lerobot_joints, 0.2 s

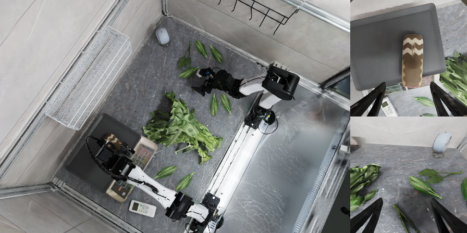R joints 4 88 19 42 -3 -1, 371 -270 76, 88 11 -46, 12 -99 -1, 96. L joints -3 121 122 -68 3 10, 494 271 194, 37 -7 -93, -23 -97 -2, 89. Camera 235 199 1312, 11 -19 -98, -86 -50 0
{"right_j1.pos": 4.2, "right_j2.pos": 88.3, "right_j3.pos": 19.1, "right_j4.pos": 42.1, "right_j5.pos": -2.7, "right_j6.pos": -0.5, "right_grip.pos": 100, "left_j1.pos": -2.6, "left_j2.pos": 121.4, "left_j3.pos": 122.0, "left_j4.pos": -68.3, "left_j5.pos": 3.1, "left_j6.pos": 10.3, "left_grip.pos": 93}

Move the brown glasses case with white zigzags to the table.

{"right_j1.pos": 4.2, "right_j2.pos": 88.3, "right_j3.pos": 19.1, "right_j4.pos": 42.1, "right_j5.pos": -2.7, "right_j6.pos": -0.5, "right_grip.pos": 100, "left_j1.pos": -3.2, "left_j2.pos": 121.9, "left_j3.pos": 122.9, "left_j4.pos": -69.4, "left_j5.pos": 4.4, "left_j6.pos": 11.3, "left_grip.pos": 94}
